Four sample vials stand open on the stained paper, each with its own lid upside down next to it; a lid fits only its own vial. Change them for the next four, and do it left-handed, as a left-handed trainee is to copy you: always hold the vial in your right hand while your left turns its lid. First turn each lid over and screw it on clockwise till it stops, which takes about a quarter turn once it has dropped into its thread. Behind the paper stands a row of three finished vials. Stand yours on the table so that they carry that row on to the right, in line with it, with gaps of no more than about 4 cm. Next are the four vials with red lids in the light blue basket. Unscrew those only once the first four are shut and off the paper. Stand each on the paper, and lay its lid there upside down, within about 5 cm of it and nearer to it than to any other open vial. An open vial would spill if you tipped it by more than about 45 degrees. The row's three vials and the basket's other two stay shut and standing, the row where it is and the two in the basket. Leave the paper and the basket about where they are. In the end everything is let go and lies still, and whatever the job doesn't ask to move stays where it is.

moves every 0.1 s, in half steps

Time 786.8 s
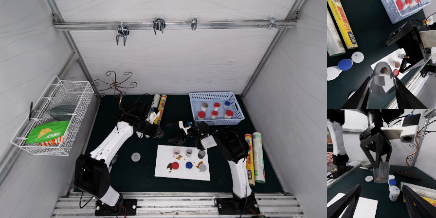C552 R509691355401491493493492599086 L495686352553582523578464449049

R470508497
R450508496 L500498500500500500490
R436508497
R438502500 L498502501498500501504
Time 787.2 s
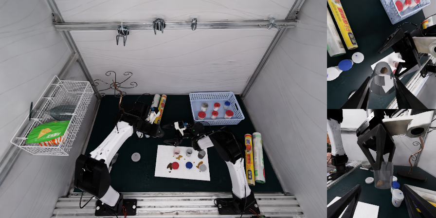C552 R502693353401492491492494599086 L495686352553582523578464449049

R445498502
R460496506 L499502498498500501490
R470496507 L499506498
R482498506 L498508497498500501504
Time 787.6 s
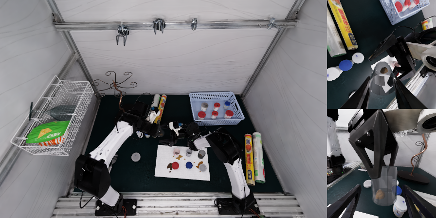C552 R496692353401492492492494600086 L496685352553582524578464449049

R489500505 L499506498
R492500503 L499506498498500501490
R492498503 L499506498
R493496500 L499506498498500501504
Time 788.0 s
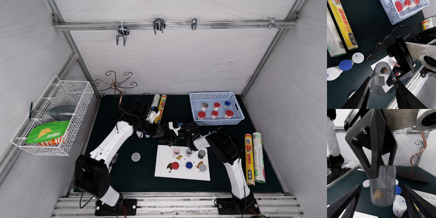C552 R496693354401492493493494600086 L496685352553582524578464449049

R493496500 L499506498
R494498499 L499506498498500501490
R497498500 L499506498
L499506498498500501504
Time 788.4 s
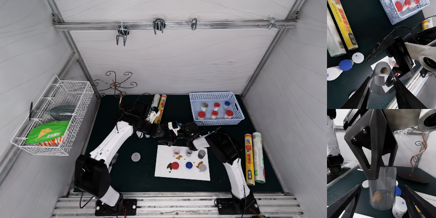C552 R495693354401492493493493600086 L496685352553582523578464449049

L499506498
L500506500500500500490
L500504500
L500504500500500500504
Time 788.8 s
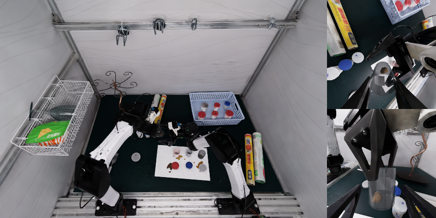C552 R495693354401492493493493599086 L495686352553582523578464449049

hold
L500502500500500500490
hold
L501500502500500500504
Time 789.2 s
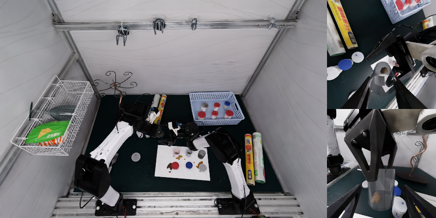C552 R495693354401492493493492599086 L495686352553582523578464450049

hold
L501500502500500500490
R500500500500500503460
R500500500498500501460 L501500502500500500504
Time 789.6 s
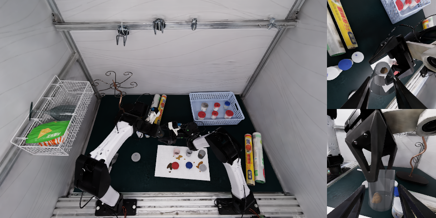C552 R495692354401491492493491599057 L495686352553582523578464450049

R500500500498500501464
R500502500497500500485 L500500500500500500490
R500502500497500500487
R500502500497500500487 L500500500500500500504
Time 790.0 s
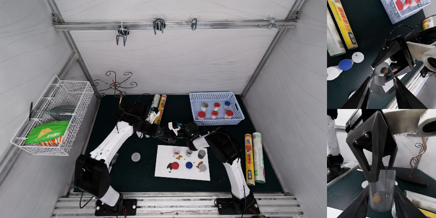C552 R495692354401491492493491599045 L495686352552582523578464449049

R500502500497500500487
L500500500500500500540
L500500500500500500540
L500500500500500500527
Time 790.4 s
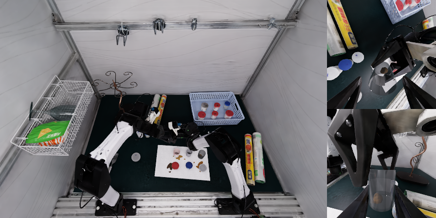C552 R495692354401491492493492599045 L495686352552582523578464450088

hold
hold
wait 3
L494488499
L489478498
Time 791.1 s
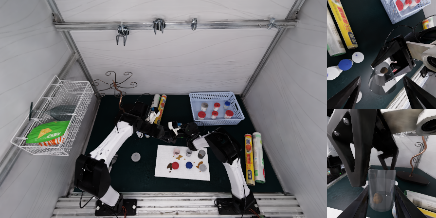C552 R495692354401491493493493600045 L495686352552582523579464450090

L478464494498498501500
L467450492500496503500
L448454479495484506500
L432466460487474509500
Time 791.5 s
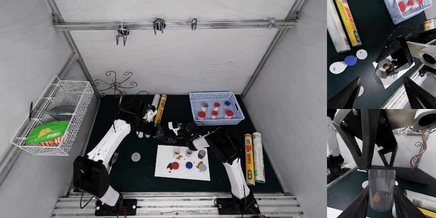C552 R495692354401491493493493599045 L491683352550584523581464454090

L407486436477454516500
L388502420471438521500
L376526409461424525500
L372542407457418529500
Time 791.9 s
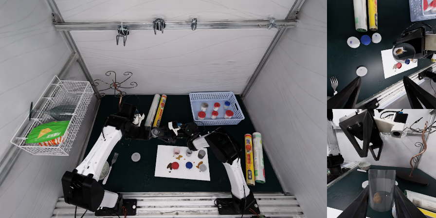C552 R495692354401491493493492599045 L475683342535590524593468484090

L390566422453412531500
L409584432453410531500
L439606453453410531495
L459618470456410532495
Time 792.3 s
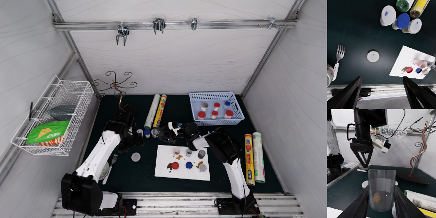C552 R495692354401491493493492599045 L464696333514598511594483529087

L475602486465426527500
L484578492476442522500
L488536497492462516500
L488512497498476511500
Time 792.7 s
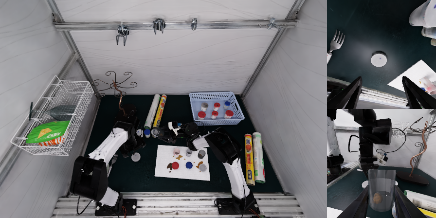C552 R495692354401491493493492599045 L462708334504600501584496554086

L490502493499488508500
L491502487496494508500
L492502486496496508500
L492502486495498506500
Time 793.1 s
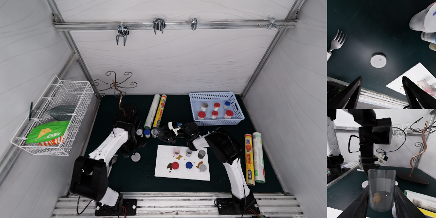C552 R495692354401491493493492599045 L462708334502600503582497557086

L492502486496498505500
L492502486495500504500
L493500487
L497498492
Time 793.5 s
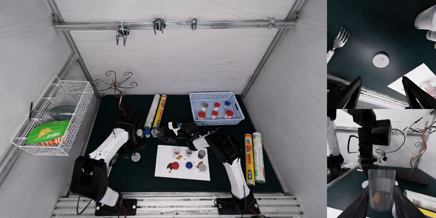C552 R495692354401491493493492599045 L461709333500600500581499558086

L500498497
L500496500
hold
hold
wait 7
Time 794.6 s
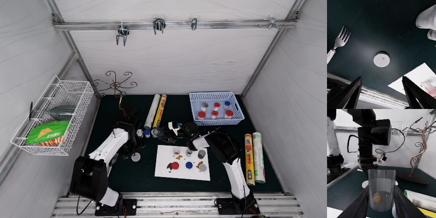C552 R495692354401491493493492599045 L461709332500600500582500558086

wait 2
L501516502
L500532500
L500556500
L500572500
L502574506
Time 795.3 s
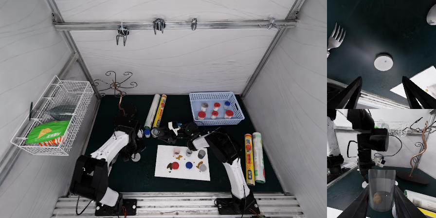C552 R495692354401491493493492599045 L461715330500600499582500558086

L503572510
L503564515
L503556515
L504542512
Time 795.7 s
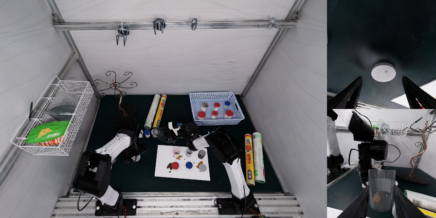C552 R495692354401491493493492599045 L461723331500600500582500557086

L503534508
L501526504
L500522503
L499520498
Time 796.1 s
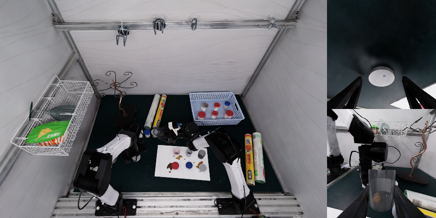C552 R495692354401491493493492599045 L461725332501600502582498557086

L500518497
L499518496
L499518496
L499516496
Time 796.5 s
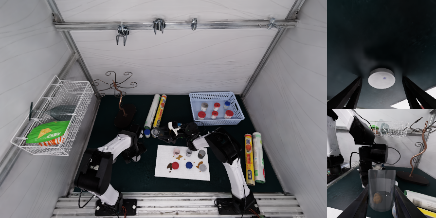C552 R495692354401491493493492599045 L461726332501600501582499557086

L500508497
hold
hold
hold
L500500500500498500462
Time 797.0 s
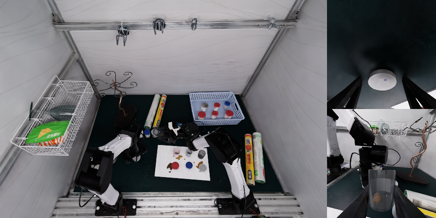C552 R495692354401491493493492599045 L461727332500600500582499557077

L500500500500498500462
L500500500500498500480
L500500500500498500495
L500500500500500500495
L500500500500500500495
L500474500499496498505
L500448497499492496500
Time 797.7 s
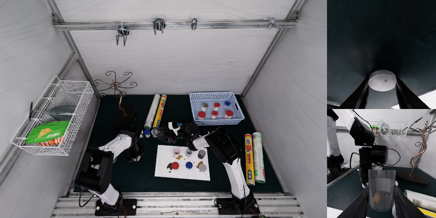C552 R495692354401491493493492599045 L461727331500600500582500558053

L503394498496468478500
L504346502496446461500
L507318503494428447500
L512316486490422441500
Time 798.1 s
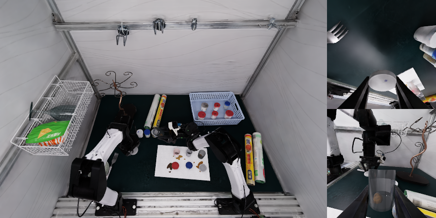C552 R495692354401491493493492599045 L459706336516599505563486576053

L528338477482430441500
L542354480479436444500
L561376496482448451500
L571392510485456459500
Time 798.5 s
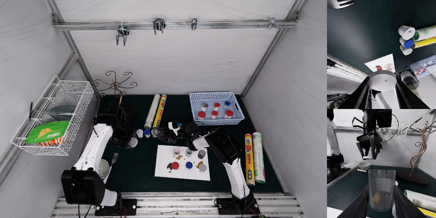C552 R495692354401491493493492599045 L463685337537593509533478592053

L584420528486468471500
L598442543489480478500
L604460556489488485500
L603468561493490490500
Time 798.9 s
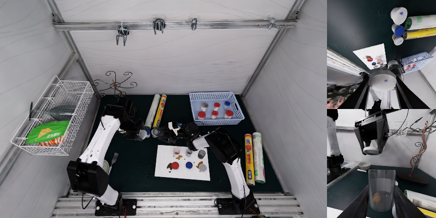C552 R495692354401491493493492599045 L477678344543590508523480595053

L588474557497490492500
L575484547500492493500
L551498530501492494500
L537506520502494496500
